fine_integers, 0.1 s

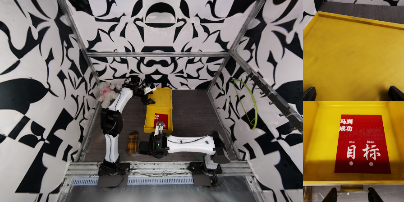R 168 19 200, 77 -7 -64, -10 -100 -1, 37. L 441 49 235, 13 -81 -57, -99 -14 -2, 90. Camera -127 76 894, 63 -2 -78, -1 -100 2
16783,1879,20004,28084,-1437,13197,3693,44053,4897,23529,17717,-15450,9457,8959

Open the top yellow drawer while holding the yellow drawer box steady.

16248,1657,19898,28037,-1353,13153,5386,44355,5093,22159,18120,-15338,9093,8960
